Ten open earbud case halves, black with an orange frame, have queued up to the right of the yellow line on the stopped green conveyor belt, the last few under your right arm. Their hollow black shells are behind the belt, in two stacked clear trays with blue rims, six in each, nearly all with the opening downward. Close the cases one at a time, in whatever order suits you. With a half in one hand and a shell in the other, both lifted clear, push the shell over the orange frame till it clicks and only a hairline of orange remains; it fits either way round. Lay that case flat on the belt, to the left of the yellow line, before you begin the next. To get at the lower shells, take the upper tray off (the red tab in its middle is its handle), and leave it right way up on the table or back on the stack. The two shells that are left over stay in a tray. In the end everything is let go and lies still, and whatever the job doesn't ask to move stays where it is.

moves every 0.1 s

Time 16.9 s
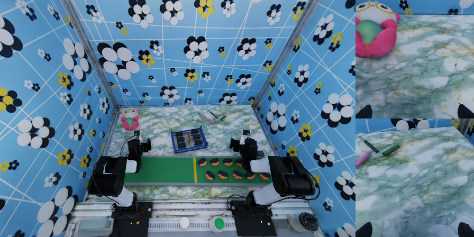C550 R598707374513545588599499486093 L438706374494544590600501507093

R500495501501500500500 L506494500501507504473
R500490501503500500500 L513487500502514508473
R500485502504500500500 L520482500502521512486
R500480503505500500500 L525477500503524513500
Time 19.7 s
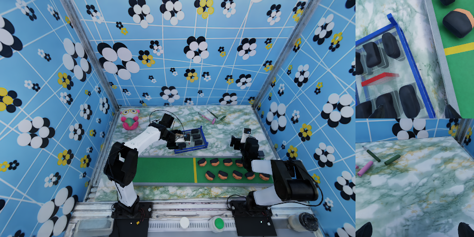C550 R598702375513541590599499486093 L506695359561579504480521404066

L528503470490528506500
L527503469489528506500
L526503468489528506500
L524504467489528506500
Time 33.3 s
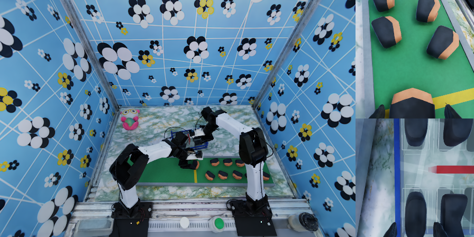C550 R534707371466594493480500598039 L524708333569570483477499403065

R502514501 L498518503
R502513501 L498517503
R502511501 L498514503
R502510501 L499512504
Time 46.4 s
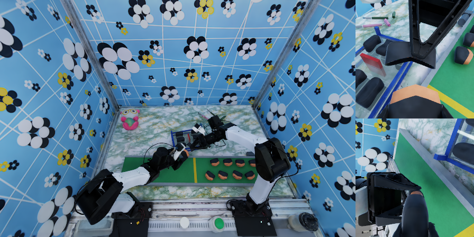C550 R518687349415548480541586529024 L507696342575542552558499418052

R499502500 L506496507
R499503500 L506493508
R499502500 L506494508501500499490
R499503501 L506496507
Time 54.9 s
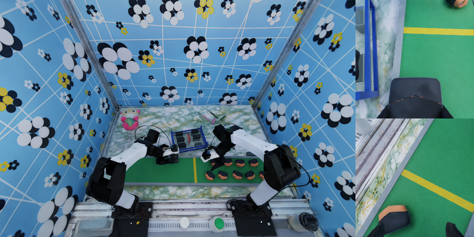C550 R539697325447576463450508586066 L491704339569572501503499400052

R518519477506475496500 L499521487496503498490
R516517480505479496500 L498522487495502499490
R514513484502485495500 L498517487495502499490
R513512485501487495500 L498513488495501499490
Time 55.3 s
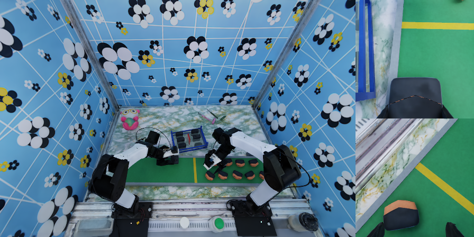C550 R541701322453579460436500577066 L491707339569572501502500400052

R512511487500488495500 L498512487495501499490
R513512485500488495500 L498512486495501499490
R513513485500488494500 L498513485494501499490
R513513485500488494500 L498513485494501499490
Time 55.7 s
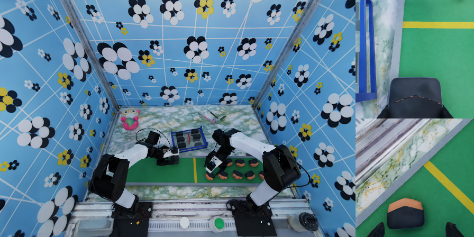C550 R543702320457580459429497570066 L491708340570572502502501400052

R511511487500489495500 L498513485493501499490
R510509489499492495500 L498511485493501499490
R509507490497495494500 L498510485493501499490
R509506491497497494500 L497509485493501499490
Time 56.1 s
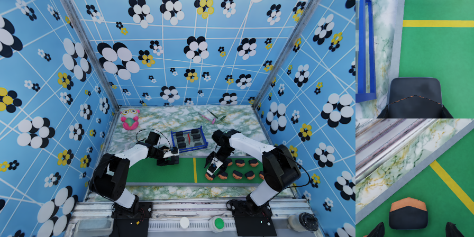C550 R544704320459581459425495566066 L491709340570572502502502400052

R508506491496497494500 L497509484493501499490
R507505491496498495500 L498508487494501500490
R506504492496499495500 L498504491496501500490
R505503493496500496500 L499502495
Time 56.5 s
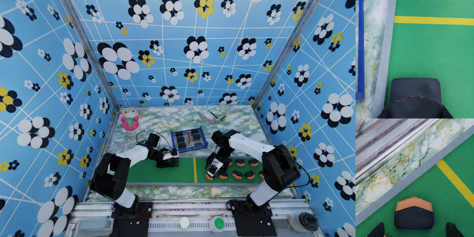C550 R545704319463583458423498564066 L490711337570571498501497400052

R503502495496500497500 L499501496
R502502497497501499500 L499501497
L499501498
hold
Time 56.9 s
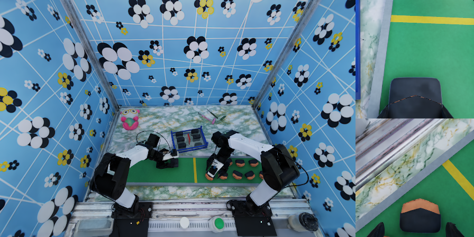C550 R546705317465582455423501564066 L490711336570571497500496400052

hold
hold
hold
R499494501 L500500501500500500514
R498489500 L500500501500500500511
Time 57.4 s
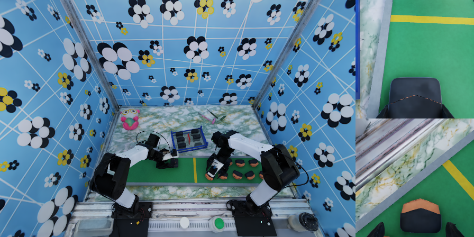C550 R546705317465582455423502564066 L490711336570571497500496400058

R498485500501501500500 L500494501500500500509
R497480502 L500488501
R496480504503501501500 L500473501
R496481504504501501500 L501457504
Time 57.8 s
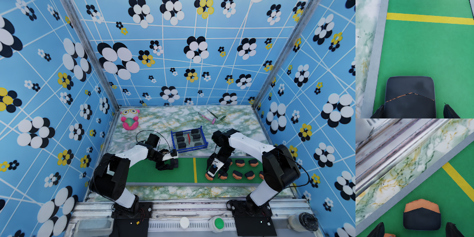C550 R546702317465582454423503564066 L490709334569572495501493400063

R497484503504501501500 L502452506504500499500
R497486502504501500500 L503455512502499501500
R497487503505500500500 L502462515499499505500
R497488504505500500500 L504470526498497509474
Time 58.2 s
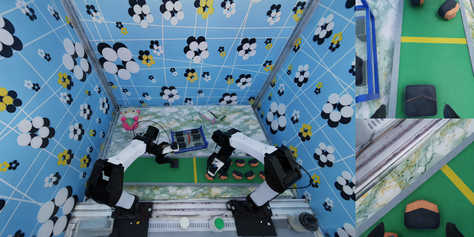C550 R546700316465582455424504565066 L491695340570571498501497400057

R497490505505500500500 L504480533497496512474
R497492505506500499500 L503494537496495515487
R497494505506500499500 L503502539496495517500
R497494505506500500500 L502504532497495515500
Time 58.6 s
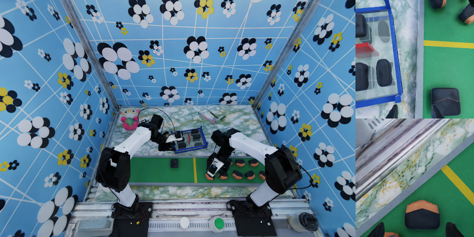C550 R545700316467583455424505565066 L494691353563578498504494400037

R498496507506500500500 L502505533498495515500
R498498507506500500500 L502507535499494515500
R497500507506500500500 L504508540500494515500
R497502507507500500500 L504511541500493516500
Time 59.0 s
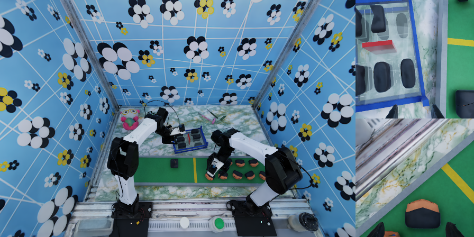C550 R546700316468584456424505565066 L496694364554584498507493401037

R497505507507499500500 L504512541501493516500
R497506507506499500500 L504512540501493515500
R497505507506499501500 L501509529501494512500
R497505507505500501500 L500508524501494511500
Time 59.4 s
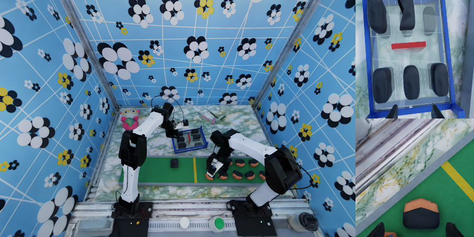C550 R545702317468585457424504565066 L498698376545589500512494401037

R498506506505500500500 L499507521502495511500
R498505506505500500500 L501506522503495510500
R497505506505499500500 L501506520502495509500
R497504506505499500500 L500505516502496508500
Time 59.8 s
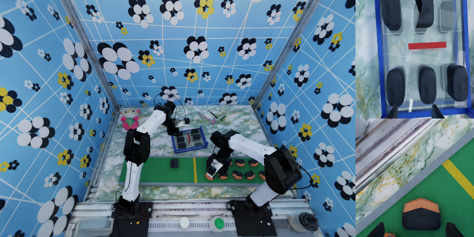C550 R546703317469585458424504565066 L498700382540592502515495401037

R497504506504499501500 L500503514502496507500
R498504505504500500500 L500502512502496507500
R498504505504500500500 L501502511502496506500
R498504505504500500500 L502502512502497506500
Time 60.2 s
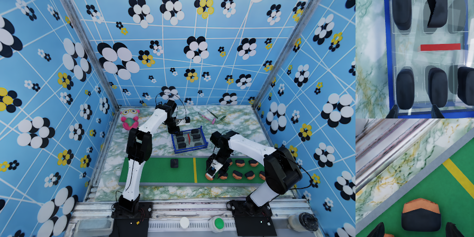C550 R546704317469586459424504565066 L499701385538593502517496402037

R497503506504500501500 L501503512502497506500
R497503506504499501500 L501502510502497506500
R497502505503499501500 L500501506502497505500
R498501505503499500500 L500499503502498504500
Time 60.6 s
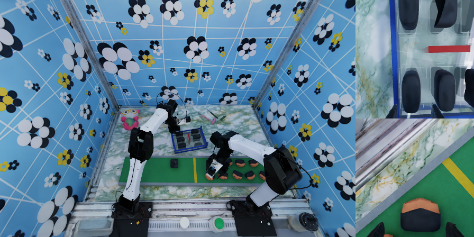C550 R546704317469586459424503565066 L499703386536593503518496402037

R498501505503499500500 L500498503503498504500
R498501505503499500500 L500498503503498504500
R497501505 L500498503503498504500
R498501504 L500498503502498503500
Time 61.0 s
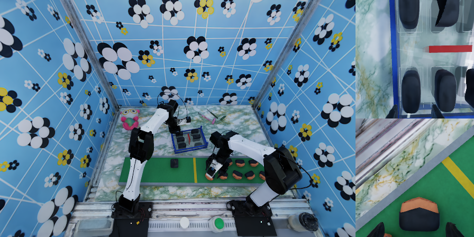C550 R545705318469586460424502565066 L499703386534594503518497402037

R498500503 L500497504
R499500502 L500497504
R499499502 L500497503
hold
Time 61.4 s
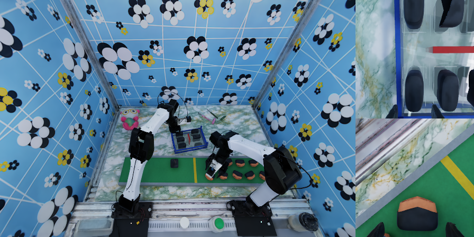C550 R545705318469587461423502564066 L499702387532595505520499402037

hold
hold
hold
hold
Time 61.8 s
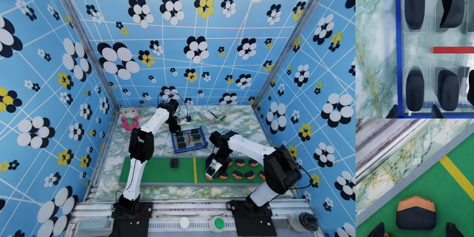C550 R545705318469587461423501564066 L499702387532594506520499402037

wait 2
R500506499 L502505500500502500500
R500512499 L503509501
R500512499 L503509501
R501514498 L503511501
R501514497 L503512501
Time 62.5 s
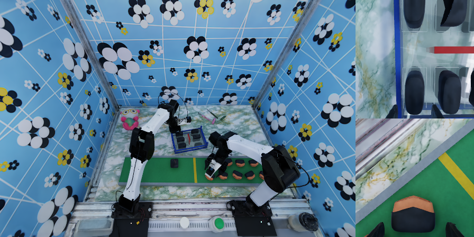C550 R544707319469587462424501565066 L499703388532595505520498402037

R501514497 L503514501
R501514497 L502517499
R501510497 L502514498
R502510496 L502514499
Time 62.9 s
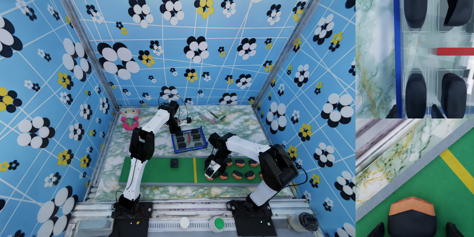C550 R544710319469587462424501565066 L499706388532595505520499402037

R502510496 L501514499
R502510495 L501514499
R502509496 L501513498
R502507496 L501512498
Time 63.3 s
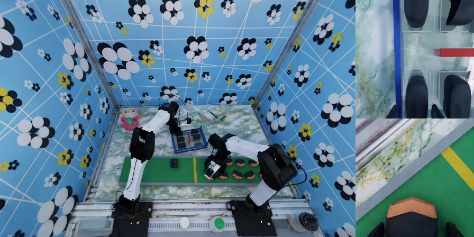C550 R544712319469587462424501565066 L499707388532594506520499402037

R502506496 L501510498
R502505495 L500510497
R502505495 L501508498
R503505494 L501508497
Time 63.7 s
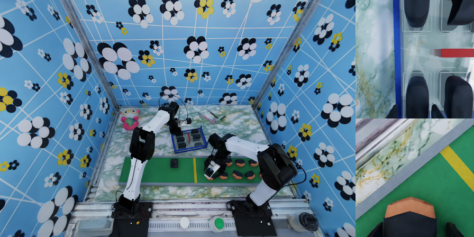C550 R544712319468587462424500565066 L499708388532594506520499402037

R503505494 L501508497
R502504495 L501508497
R503503496 L500506498
R503502498 L500503499
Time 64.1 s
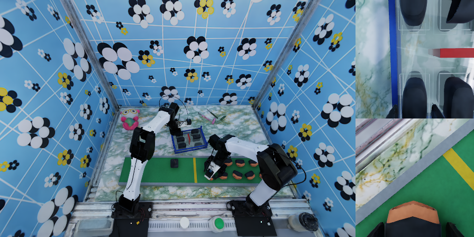C550 R544713318468586461424501565066 L499709388532595505519499402037

R503501499
R503501499
R503501499
R503501499
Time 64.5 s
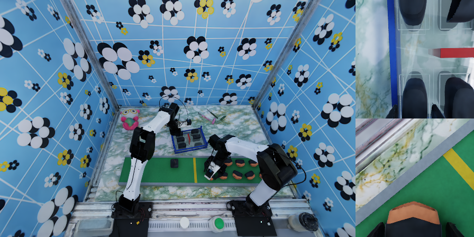C550 R544713318468586461424501565066 L499710388532595505519499402037

R503501500
R503501500
R502501500
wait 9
R501500501501500500473 L500500500500500499473
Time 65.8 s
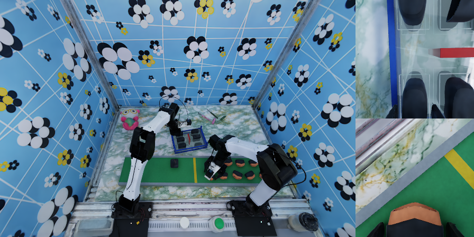C550 R545713318469586460424502565060 L499710387532595505518499402032

R501500501501500500473 L500499500500500499473
R498499503501500502486 L501499501500500499485
R497499504501500502488 L502498501500501499488
R497499503501501502488 L501498501500501499488
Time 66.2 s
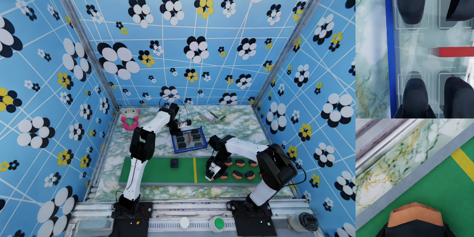C550 R545713317470586460423503564052 L499710387532595505518499402024

R496499503501501502488 L501498501500501499488
R496493503 L502492501
R496488503 L502487501
R497478503 L501479501
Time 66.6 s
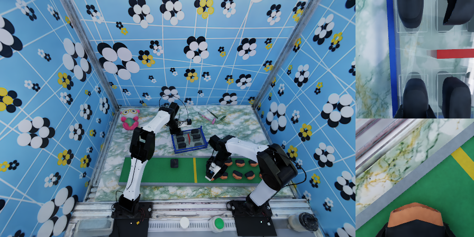C550 R546713317471587461423503564052 L500708388533594505517499402024

R496469503 L500474500
R493464503500505504490 L499476496497498499490
R492463501498510505490 L500479492494496498490
R491466500496517506490 L500485486491493496490
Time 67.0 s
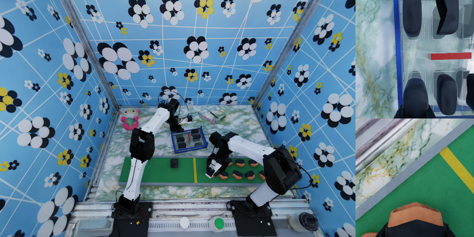C550 R546707320470589466425500566052 L501701387535593504518498402024

R488468502495522507490 L501486483488491495490
R484470506495526510490 L502486481487488493490
R480472508495529512490 L503484480486486491490
R477475510495530513490 L504482479485485490490
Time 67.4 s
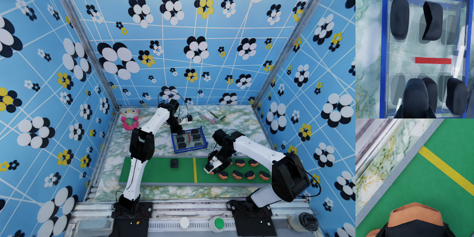C550 R545701322461589474442498581052 L503700382541591495525484405024

R475478511495531514490 L504479477485484489490
R474480513496531515490 L505475476485483488490
R473481515496531516490 L505475475485482487490
R471481517497530517490 L508475477485482486490
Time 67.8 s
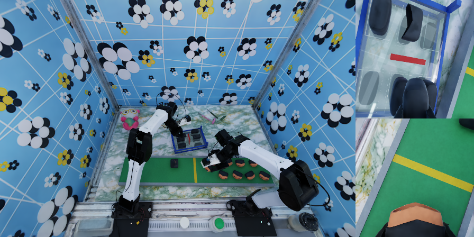C550 R541700326451586487468496595052 L504698374550586487536465413024

R470481519498529517490 L509477478485482486490
R469481521499529517490 L510478479484482486490
R469481521499528518490 L510479478484482486490
R469481523500529517490 L510478478484482485490
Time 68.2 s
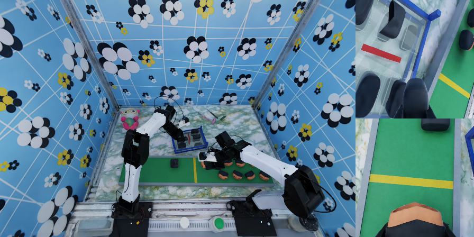C550 R537700329443582501497496600052 L507696365561577481545447428024

R470482525501529517490 L510478477484482485490
R470482526502529517490 L511477478484482485490
R471481527503529518490 L511477479484483485490
R476479523504521516490 L510479488490488488490
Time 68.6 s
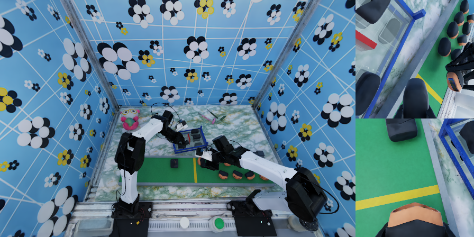C550 R532702333442579517525498597052 L508694357572566479548431447024

R476477523505519516490 L510480489490489489490
R476476522506517516490 L509482489491490490490
R476477519506516516490 L507484486490491490490
R479477516505511515490 L506484491493493492490
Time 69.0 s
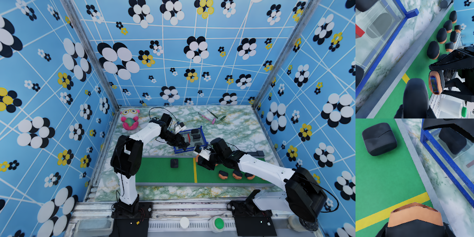C550 R530702337442577528541498591052 L509693353578559480548422460024

R480476516505510515490 L507483493495495492490
R480476515505509514490 L506485492495496493490
R480479512505508514490 L505486490495496493490
R480479512505508514490 L505486489495496493490
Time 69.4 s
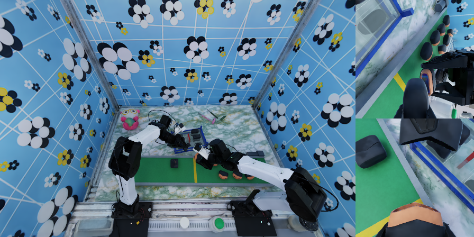C550 R528702339443574536551498586052 L510692351582554480546418467024

R480480512505508513490 L505485490495496493490
R480479512505507513490 L505485491495496493490
R481480510505504512490 L504486494497497494490
R483482509504502511490 L503487496499498496490
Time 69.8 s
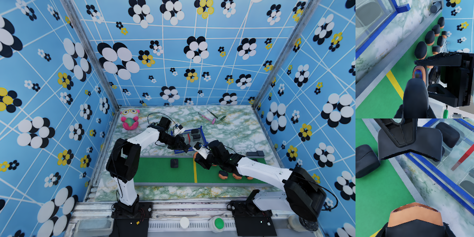C550 R527702341444572542558498582052 L511691349584550480544415473024

R484482507504500510490 L503488498500499497490
R484481506504498510490 L503489498501500497490
R483481505504498510490 L502489497501500497490
R483482504503497510490 L502489498502500497490
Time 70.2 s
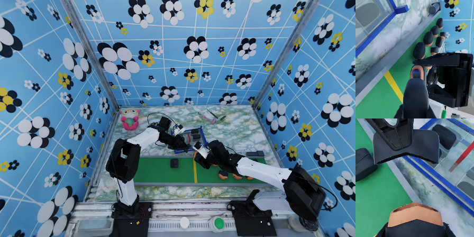C550 R526701342443570543559498581052 L511690349585549481544414474024

R485483503503497509490 L501491498
R488486503502497507490 L501494498
R491489502502498505490
R494492502502499503490
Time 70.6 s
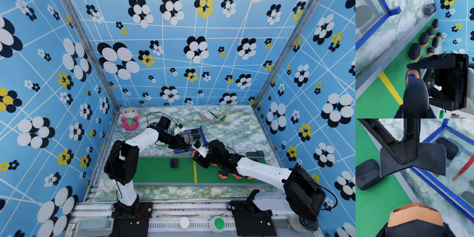C550 R524698342438566543558501582052 L512688348586548481542414473024

R496494502
R498496502
R500497502
R500498502
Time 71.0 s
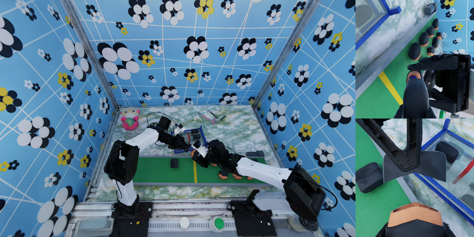C550 R523698342437565543557501582052 L512688348586548481542413473024

R500498501
hold
hold
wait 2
R498501503 L501501503496498501490
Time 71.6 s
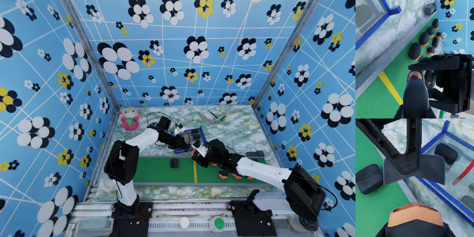C550 R523697342437565543557501582052 L512688348586548481542413473024

R496502506499500499490 L502502506493496502490
R496503506 L502502506493496502490
R497501505 L502502506495497502490
R498499504 L502502506497498501490
